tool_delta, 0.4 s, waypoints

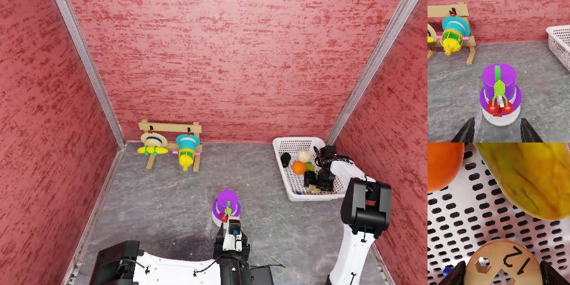R 473 848 540, 4 98 19, 97 0 -24, 65. L 61 678 277, 2 28 96, 100 4 -3, 40. Camera 888, 1 72 69, 100 -2 0

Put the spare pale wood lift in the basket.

R518501507500507498488 L500500500500500500501
